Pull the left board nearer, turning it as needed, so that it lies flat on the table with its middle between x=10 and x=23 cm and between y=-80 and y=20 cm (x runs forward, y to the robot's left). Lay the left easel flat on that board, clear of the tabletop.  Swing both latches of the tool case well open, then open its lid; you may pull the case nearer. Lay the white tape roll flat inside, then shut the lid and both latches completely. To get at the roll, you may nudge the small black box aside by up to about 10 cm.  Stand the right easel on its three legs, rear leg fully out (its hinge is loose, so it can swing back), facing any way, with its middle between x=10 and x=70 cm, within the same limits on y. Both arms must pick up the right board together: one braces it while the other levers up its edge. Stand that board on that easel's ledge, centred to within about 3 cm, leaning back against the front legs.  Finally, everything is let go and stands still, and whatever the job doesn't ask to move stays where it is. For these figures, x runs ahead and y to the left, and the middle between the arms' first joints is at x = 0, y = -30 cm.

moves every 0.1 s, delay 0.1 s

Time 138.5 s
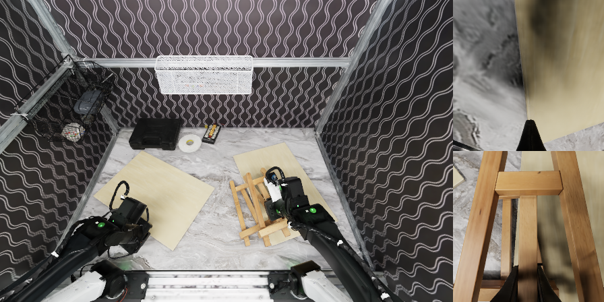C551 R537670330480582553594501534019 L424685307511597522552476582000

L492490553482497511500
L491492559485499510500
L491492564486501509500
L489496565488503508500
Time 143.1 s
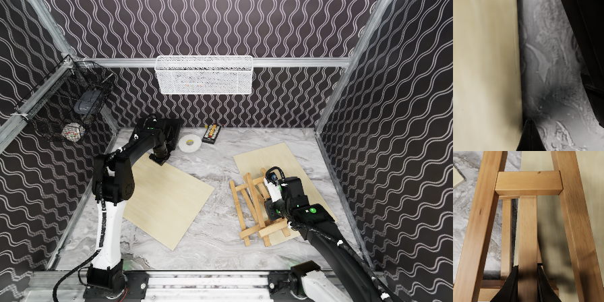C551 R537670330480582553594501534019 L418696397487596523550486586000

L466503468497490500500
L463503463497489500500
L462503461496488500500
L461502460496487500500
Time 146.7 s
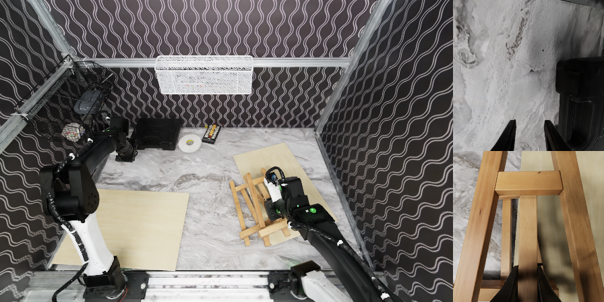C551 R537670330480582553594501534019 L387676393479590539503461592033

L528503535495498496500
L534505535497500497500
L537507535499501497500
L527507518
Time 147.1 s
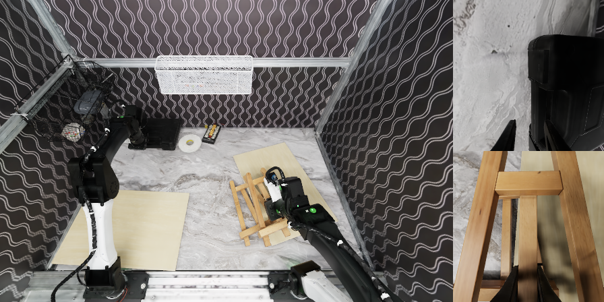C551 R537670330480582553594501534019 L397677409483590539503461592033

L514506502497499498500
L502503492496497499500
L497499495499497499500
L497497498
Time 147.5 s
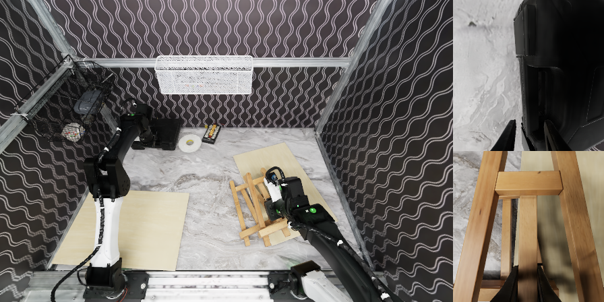C551 R537670330480582553594501534019 L404679412484592537505463593033

L497499499
L497499499
L497499499
L498498500
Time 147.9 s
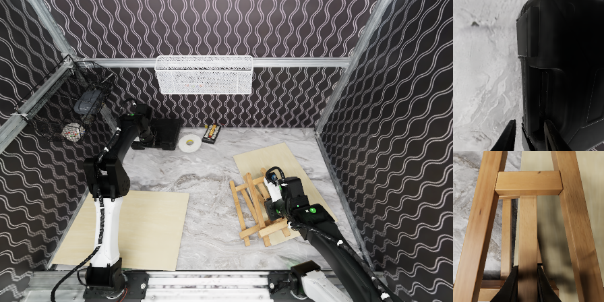C551 R537670330480582553594501534019 L403679412484592536503464593033

L499495501
L500494502
L501494501
L501494501
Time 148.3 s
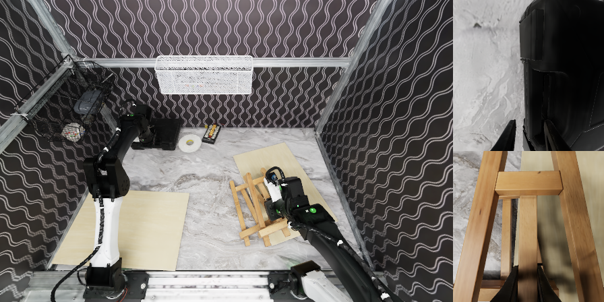C551 R537670330480582553594501534019 L403680412484592536502464593033

L501495500
L501494500
L501494500
L501494500
L500495500
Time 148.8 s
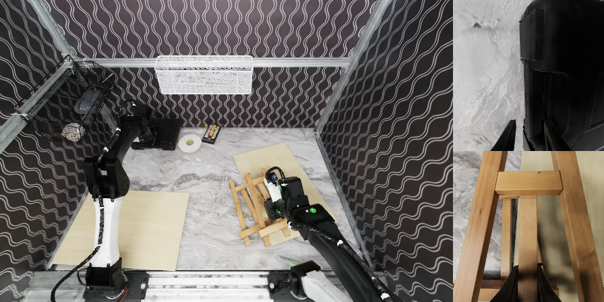C551 R537670330480582553594501534019 L403680412484592536502464593033

L500497500
hold
hold
hold
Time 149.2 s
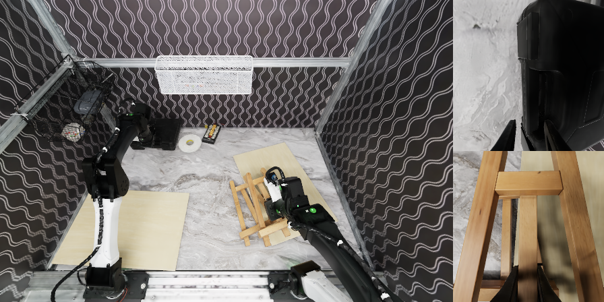C551 R537670330480582553594501534019 L403678412484591537502463593033

hold
L497513506
L495523512
L493529514
L493535514
L493541510
L495539508497501500500
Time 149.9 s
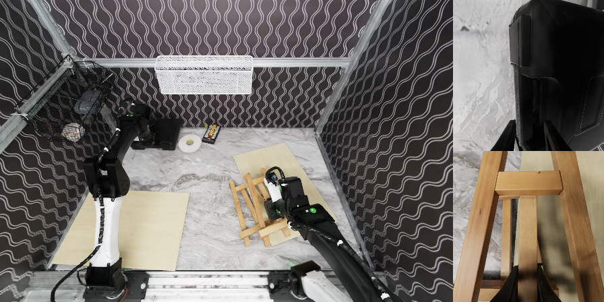C551 R537670330480582553594501534019 L401681415484591539501461592033

L497531507
L498526504
L499524502497501500500
L499524501496501500500
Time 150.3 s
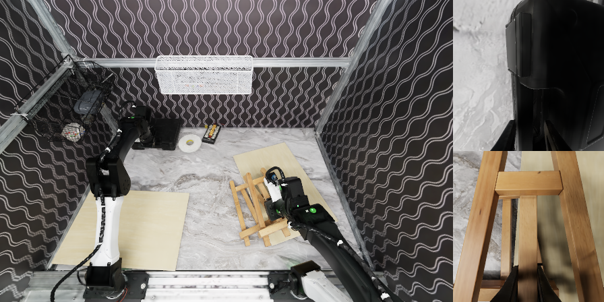C551 R537670330480582553594501534019 L400684416484590540501460591033

L499525500496501500480
L499525500495501500480
L499522500496501500488
L500516501
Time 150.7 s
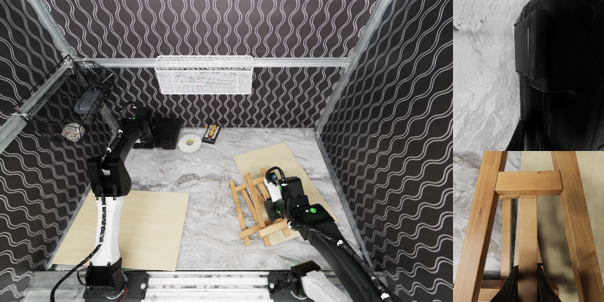C551 R537670330480582553594501534019 L400686416483591539501461592014

L500516498
L500515498
L500515498
L500514498
R478499500501495500490 L500514492496500500500
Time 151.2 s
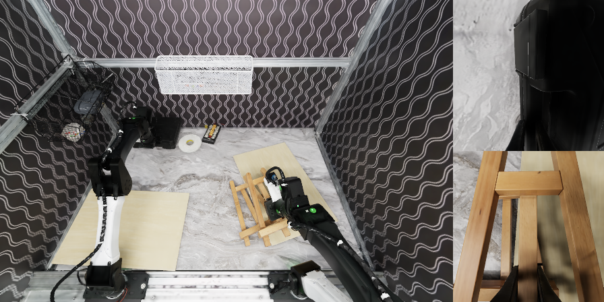C551 R537670330480582553594501534019 L400686417483590540502460592014

R456498500502490501490 L501514487495500500500
R437497498502484501490 L501515482493500500500
R431493500503483502490 L501515477492500499500
R432488503504484503490 L501515470489500499500
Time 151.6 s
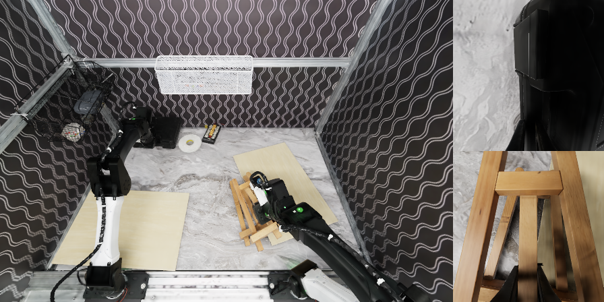C551 R523673327473584547588501548019 L400686418483589542502458591014

R431487504504484503490 L502514465488500500500
R431489502504484503490 L502514456484500500500
R431491501504484503490 L502515448482500500500
R432493499503485503490 L502515440478500500500
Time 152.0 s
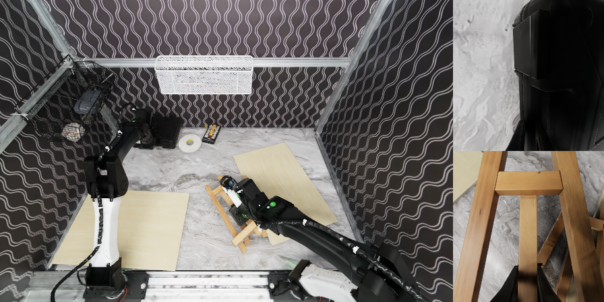C551 R501672326463584540575501566019 L400686418483588545502455589014

R431493498503485503490 L503515433476500500500
R430493496503485503490 L503515430474500500500
R430494494502484503490 L504515427473500500500
R431496493502484503490 L504515424472500500500
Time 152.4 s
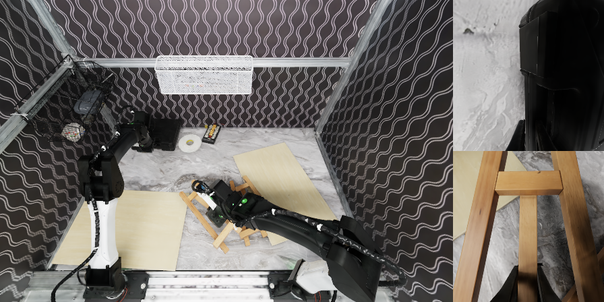C551 R480673324457584533562501578019 L400686411483589542502457590014

R431498491502484502490 L504516421471501500500
R431500489501484502490 L505516418470501500500
R431501486501483501490 L505516416470501500500
R432503485500483501490 L506496437481501500500
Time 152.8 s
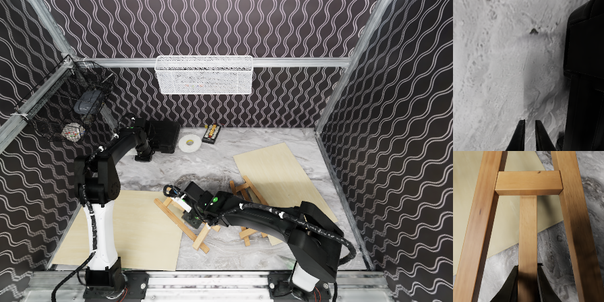C551 R458674322452583527550500587019 L399693395483596523502477597013

R434505483500484500490 L506478458491501499500
R437508481499484499490 L506478457491500499500
R439509479498484498490 L506478458491500499500
R438509480499484499490 L506478459492500500500
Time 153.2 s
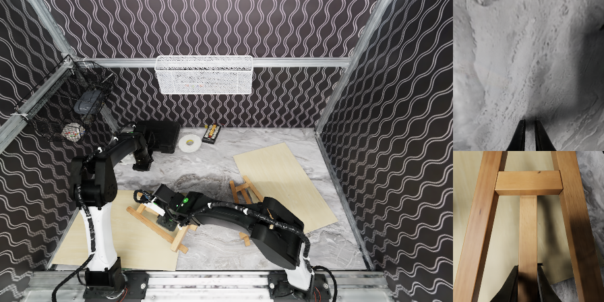C551 R436676319447582520536500593019 L399696384483598512502489599013

R435509481500485500490 L506478460492500500500
R444511484500487501490 L506477469494500500500
R455515487500490502490 L506477477496500499500
R477524489499493500490 L506477484
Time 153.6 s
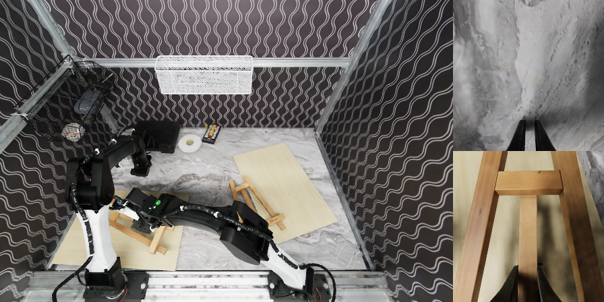C551 R415678316442580515524500597019 L399696376482598505502495600013

R490532492499495498490 L506477486
R497532493499496498490 L506477486499500499523
R497530493500497500490 L506477486499500499523
R499528493499497499490 L505477489500500500513
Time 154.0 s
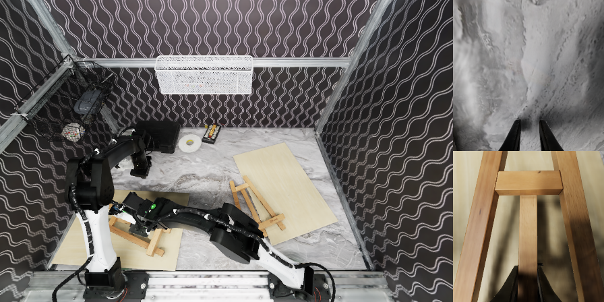C551 R412686315444582513522500598019 L399696375483598503502497600028

R499526493499497499490 L505478493
R497518493499497500490 L506464493501500500500
R498513493499497500490 L506456490499499500500
R498509493499497500522 L506451502502504500500
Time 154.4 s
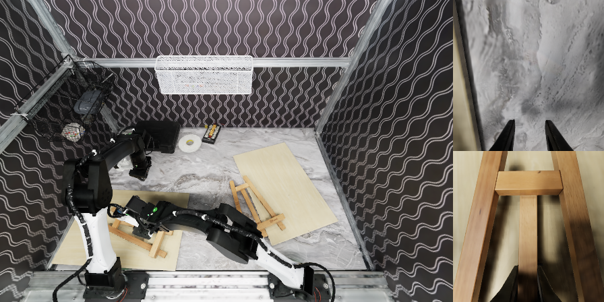C551 R412691315444582512521500598019 L401690371483598501503500600035

R498508494499497500522 L506451515507509501500
R499509493499497499517 L499463512508520503521
R501511493499497498500 L492474505507529505521
R508503491498498496500 L485483499506535507511
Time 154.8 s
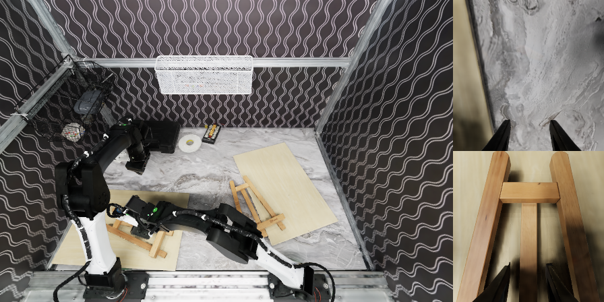C551 R411690315442581512521500598039 L403678372483598507513495599050

R514494491498498495500 L482487501507539508500
R521483490498499493500 L479490506508540508500
R525470491498499493500 L477489509510541509500
R523444494499501497500 L479491511511542509500
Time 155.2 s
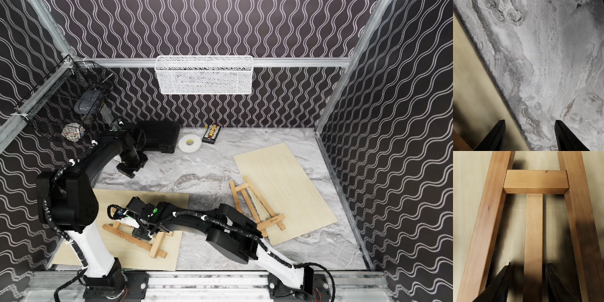C551 R413692313446583510519501598039 L399675367483597514547495588055

R520424497500503501500 L481492511512542508500
R532421503499508502500 L482493513512543508500
R545425509499512501500 L483495513512543508500
R569448513497518497500 L483498513512543508500
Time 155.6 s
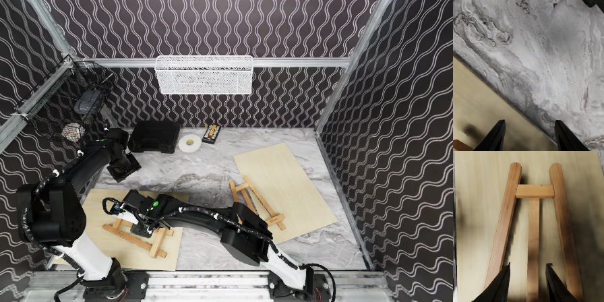C551 R418674311445583510520501598039 L393675364486596525577495563055

R587473518494523492500 L484500512513544508500
R597492522493526488500 L484502512513544508500
R597498522493528488500 L484502512514544508500
R595496520494527489500 L482503511513538507500
